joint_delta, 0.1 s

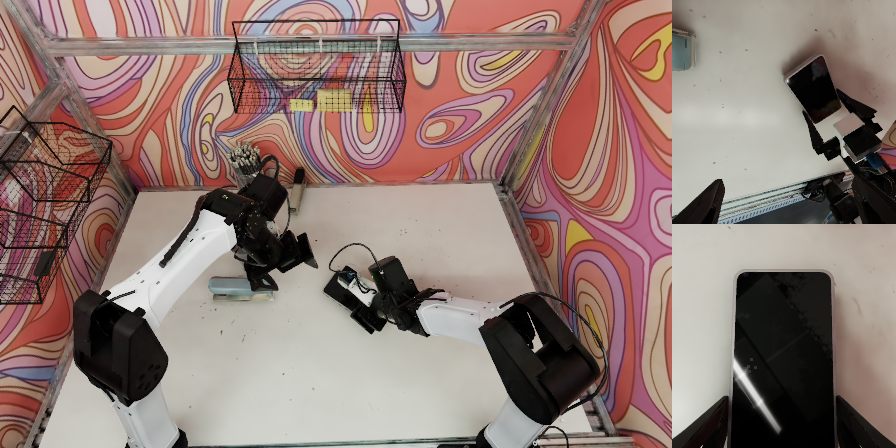R joints 33 97 46 -2 -4 -24, 333 -79 27, 47 38 -79, 79 -59 19, 74. L joints -27 104 99 -71 20 -48, 322 76 174, 4 -40 -92, 31 -87 39, 92. Camera -103 -13 864, 63 0 -78, -1 -100 -1

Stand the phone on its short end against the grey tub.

R582421415668619587460 L463538527521459370501
